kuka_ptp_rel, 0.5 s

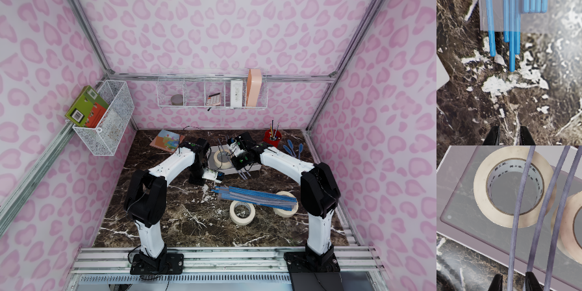R joints 33 115 91 -36 -2 -2, 419 -28 108, 39 29 -87, 58 -81 -2, 19. L joints -24 107 83 -64 8 77, 312 138 99, -3 -14 -99, -98 19 0, 18. Camera -104 70 871, 64 -1 -77, -1 -100 0

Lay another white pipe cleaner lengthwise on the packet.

R: PTP_REL {A1 0.96, A2 3.50, A3 5.16, A4 -1.69, A5 1.96, A6 3.05}
R: GRIP(19.1)
L: GRIP(18.3)
